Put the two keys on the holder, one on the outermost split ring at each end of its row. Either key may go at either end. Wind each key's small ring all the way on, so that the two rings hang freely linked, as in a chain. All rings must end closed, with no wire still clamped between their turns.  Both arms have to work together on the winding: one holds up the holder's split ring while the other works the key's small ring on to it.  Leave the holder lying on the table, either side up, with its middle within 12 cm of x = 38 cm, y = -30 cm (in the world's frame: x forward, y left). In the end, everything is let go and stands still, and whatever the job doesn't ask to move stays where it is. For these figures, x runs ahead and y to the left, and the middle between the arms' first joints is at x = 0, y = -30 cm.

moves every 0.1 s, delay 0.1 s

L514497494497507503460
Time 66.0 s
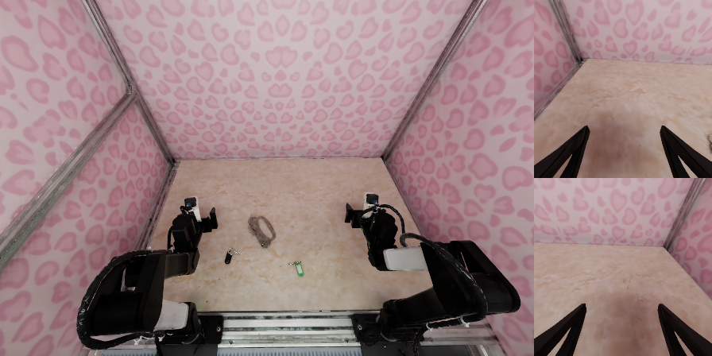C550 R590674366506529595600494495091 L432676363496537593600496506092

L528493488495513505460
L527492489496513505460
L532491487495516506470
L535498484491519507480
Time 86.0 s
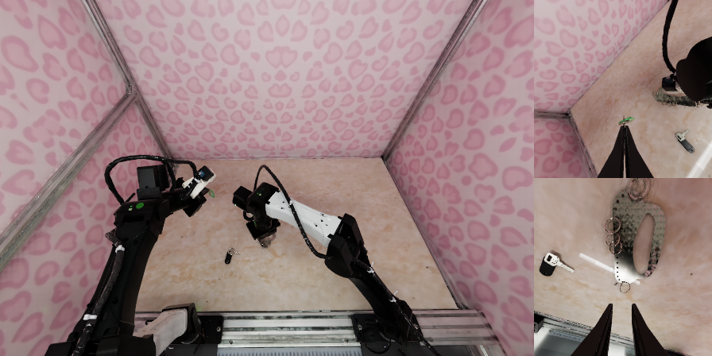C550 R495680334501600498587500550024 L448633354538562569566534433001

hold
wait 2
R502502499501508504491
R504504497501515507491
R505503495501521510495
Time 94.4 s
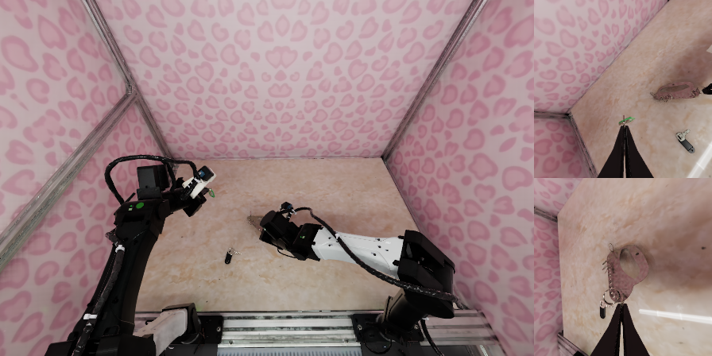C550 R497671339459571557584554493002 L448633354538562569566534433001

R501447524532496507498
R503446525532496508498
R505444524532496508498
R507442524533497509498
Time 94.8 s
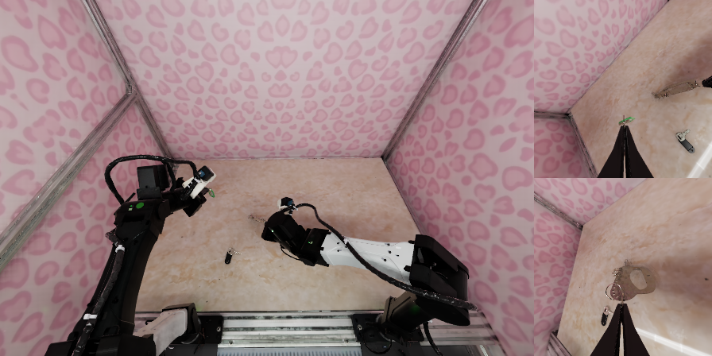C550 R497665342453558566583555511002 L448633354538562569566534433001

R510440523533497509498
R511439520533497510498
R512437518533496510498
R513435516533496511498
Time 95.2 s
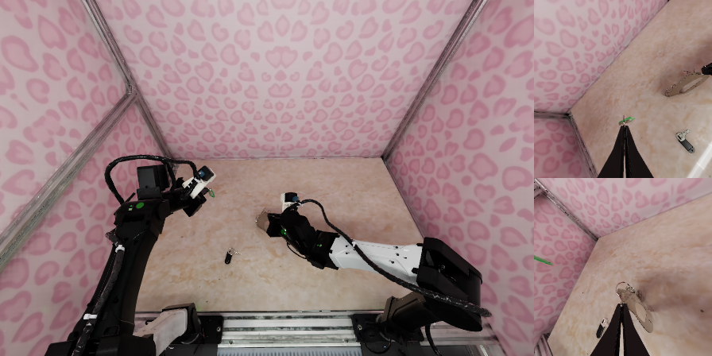C550 R500657347448541575582550528002 L448633354538562569566534433001

R512436512532495511498 L513494504
R512436509531495512498 L526488509
R510440505527495512498 L531486511
R511441503527495512498 L531485513500497500500
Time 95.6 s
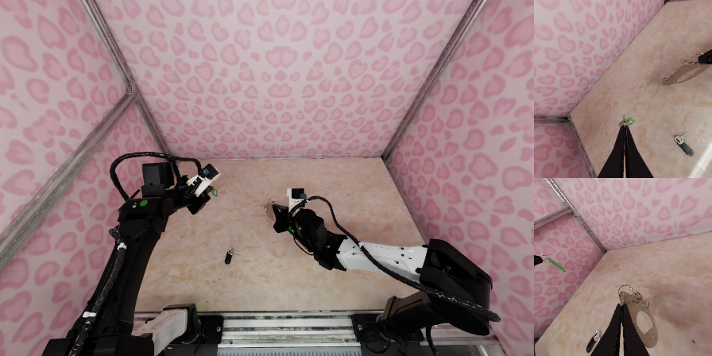C550 R504650351444524579579544543002 L456630356541561567563534430001

R513441501527494511498 L529486514499494500500
R513445500525495511498 L526487514499494500500
R514443499526495511498 L527486515499494500500
R515442498527494511498 L527486515499493500500
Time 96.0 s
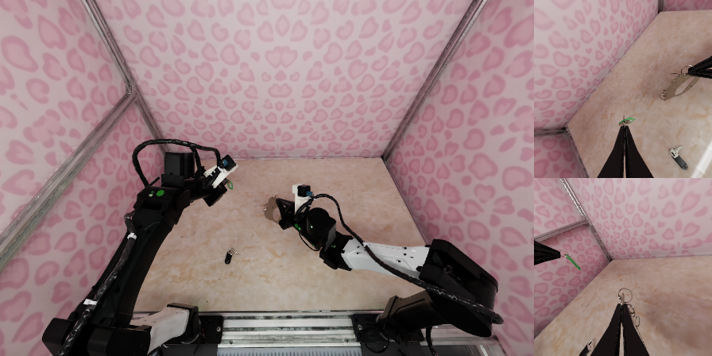C550 R507644353439511579576538553002 L467625360542561567563534430001

R515445496526495511498 L526487514499494500500
R517444495526495511498 L527487513499494500500
R516443493527494511498 L527486513499493500500
R516446493526494511498 L526487512499494500500
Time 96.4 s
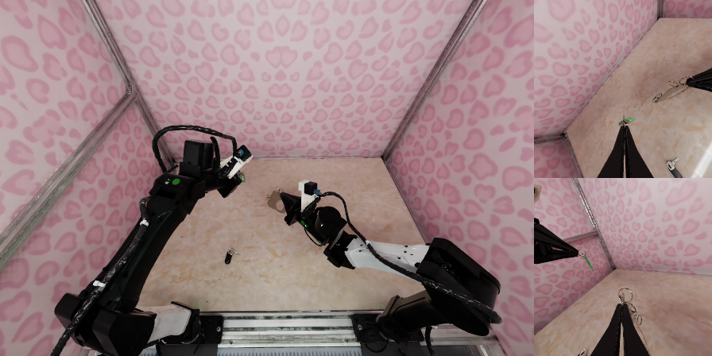C550 R511636355435495576571530563002 L480620364542561567563534430001

R517447492527494510498 L529488511500494500500
R518449491527494509498 L529489510499494501500
R516455491525494508498 L528490509499494501500
R512465490519496507498 L530492506499494501500
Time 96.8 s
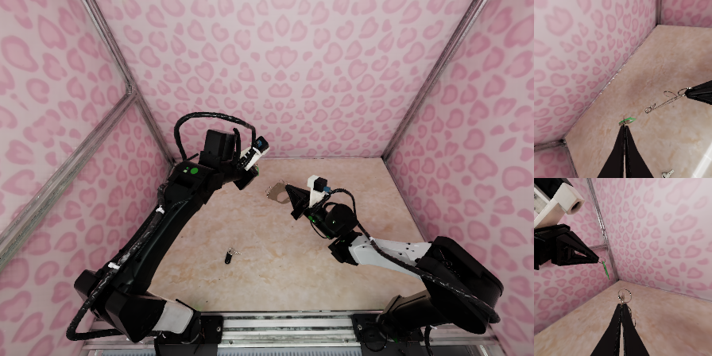C550 R515627356432479570567521571002 L492616367542561567563534430001

R506474489514497506498 L528495502499494501500
R504480489510498506498 L528496500499494501500
R505483491508499505498 L517498501500494500500
R505485492507499505498 L510502498500494500500
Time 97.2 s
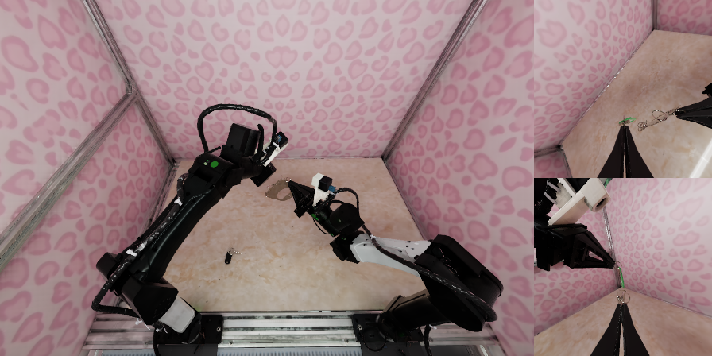C550 R515625356431475568565518573002 L501614366542562566562534429001

R506486492506500505498 L506505494500494500500
R506487494506500505498 L507506493500495501500
R505488495505500504498 L508507491500496501500
R504489497504500503498 L505506493501495500500
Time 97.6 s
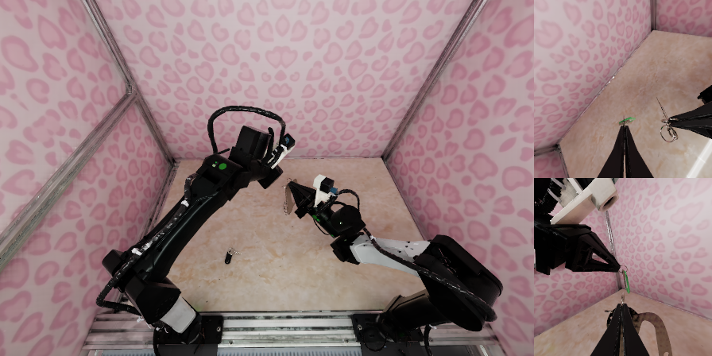C550 R516623354431471566565517574002 L505615364541563566563533430001

R503493498 L502505495501495500500
R502496499 L502502495502495499500
R501498500 L503496496504496498500
L503495495504496498500
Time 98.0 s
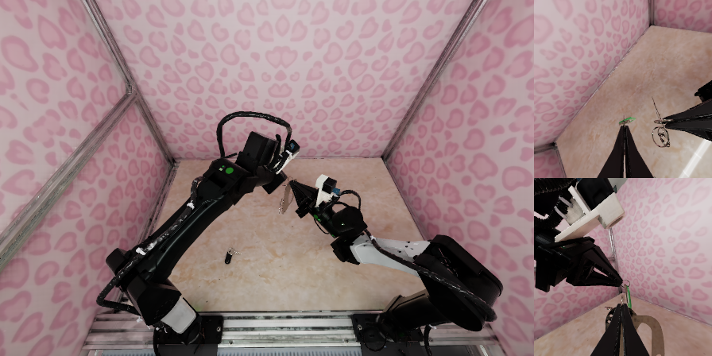C550 R517622354432468566564516575002 L507619362539565565563533429001

L501493496504496498500
L499490498504496498500
L497489500504496497500
L497489500504496497500
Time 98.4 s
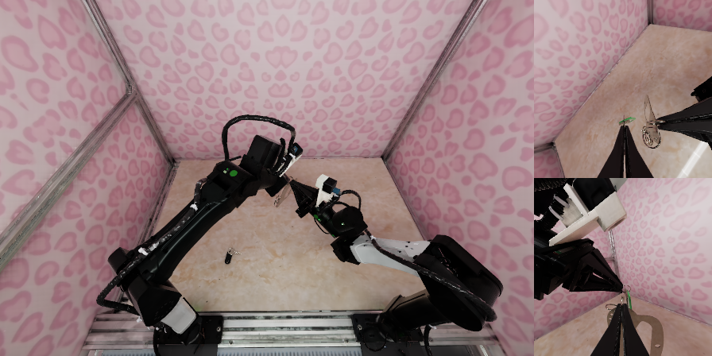C550 R517622354432468566564516575002 L508620361539566565563533430001

L497489500504497498500
L497489500505497498500
L497490500504497498500
L498494500503498498500
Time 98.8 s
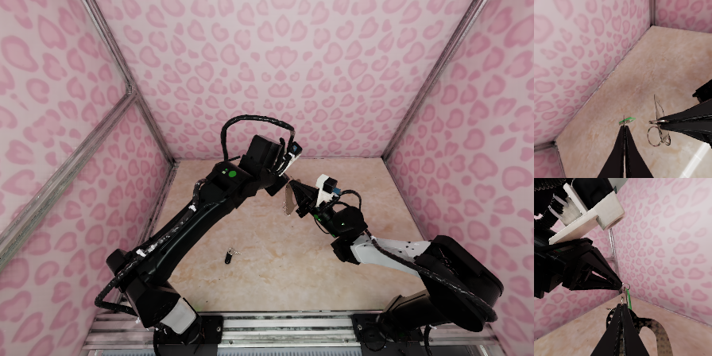C550 R517621354432468566564516575002 L507618361538563567565534432001

L500498501
L500502501
L501503500
L501502500
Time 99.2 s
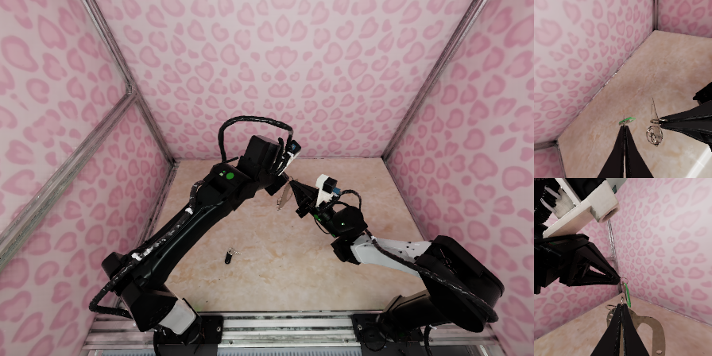C550 R517622354432469566564516575002 L507617361538561569566534433001

L501502500
L500502500
L500502500
L500502500
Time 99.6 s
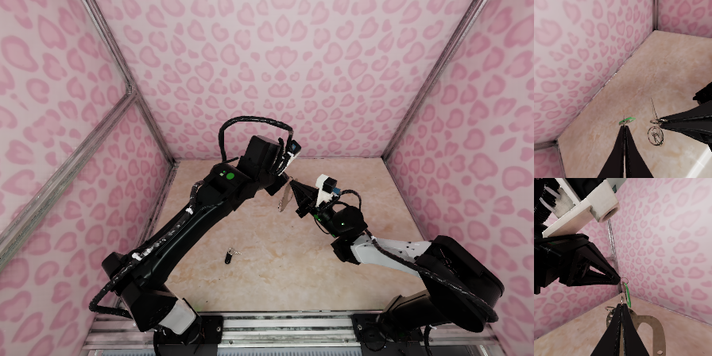C550 R517622354432469566564516575002 L507617361538561569566534433001

L501502500
L500502500
L501502500
L500502500
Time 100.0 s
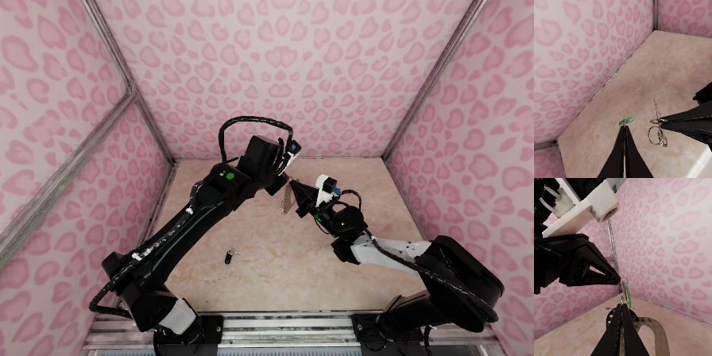C550 R517622354432469566564516575002 L507617361538561569566534433001

hold
L500502500
hold
hold
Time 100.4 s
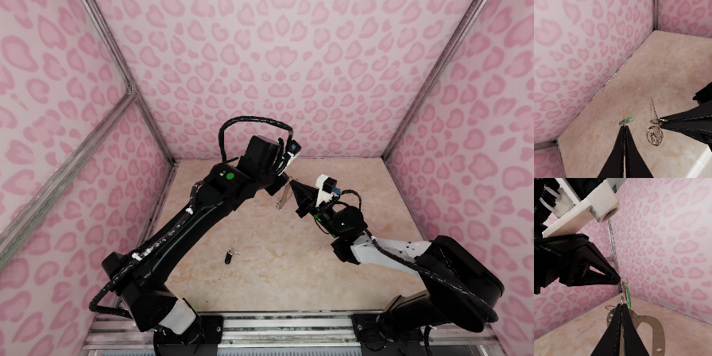C550 R517622354432469566564516575002 L507617361538561569566534433001

hold
hold
hold
hold
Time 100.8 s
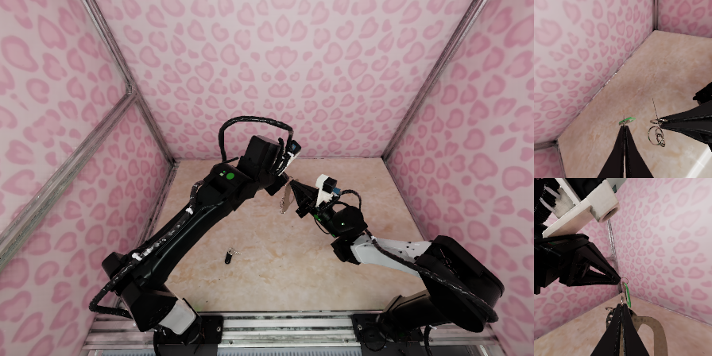C550 R517622354432469566564516575002 L507617361538561569566534433001

hold
hold
hold
hold
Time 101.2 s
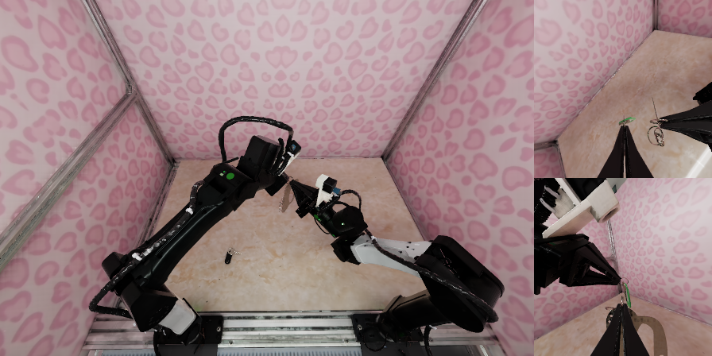C550 R517622354432469566564516575002 L507617361538562569566534433001

hold
hold
hold
hold
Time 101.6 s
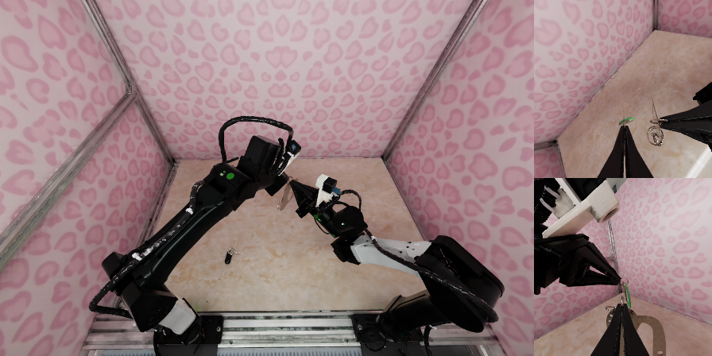C550 R517622354432469566564516575002 L507617361538562569566534433001

hold
hold
hold
hold
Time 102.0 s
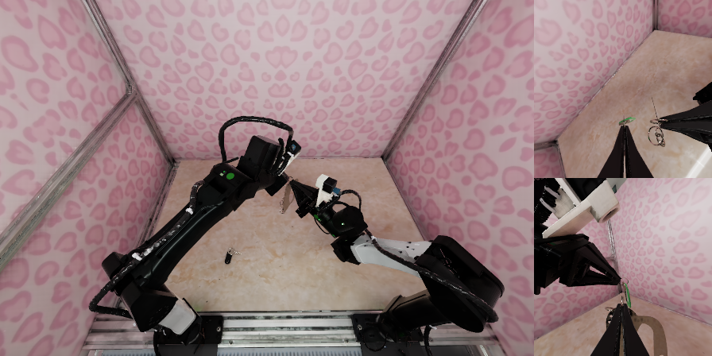C550 R517622354432469566564516575002 L507617361538562569566534433001

hold
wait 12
R498498502500499501498
R496496504500497501498
R495495506500495501498
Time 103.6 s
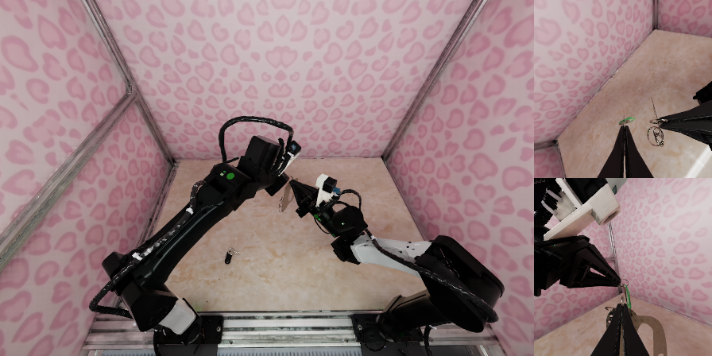C550 R516620354431467565564516575002 L507617361538562569566534433001

R494499508499494501498
R492505509497494500498
R490509509496493499498
R491511507496494499498
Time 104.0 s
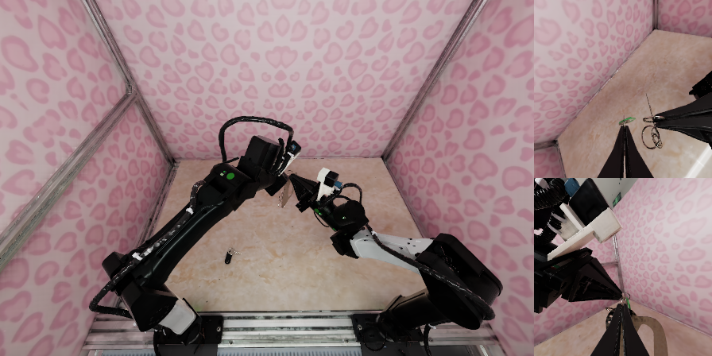C550 R515615356429464560559515579002 L507617361538562569566534433001

R491511507496495499498
R490512508496495499498
R491512508496495498498
R494512507496497498498
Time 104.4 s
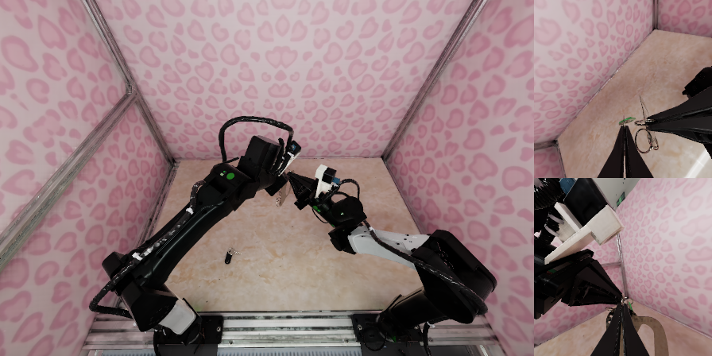C550 R513615357426463557555516582002 L507617361538562569566534433001

R496513506496498498498
R496515505495499498498
R496515506495499498498
R497515506495500498498
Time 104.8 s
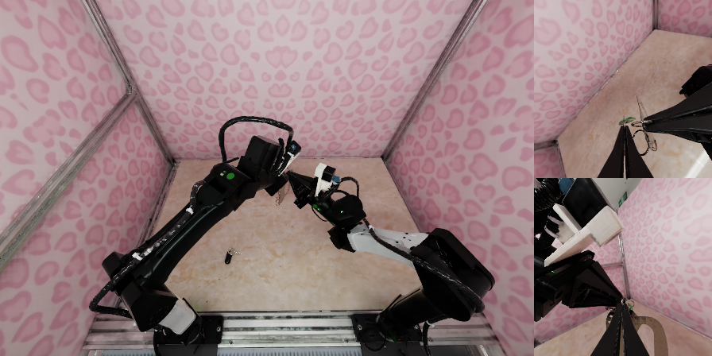C550 R513614357426463556554516583002 L507617361538562569566534433001

R497513506496500498498
R498509504497500499498
R500505502
hold
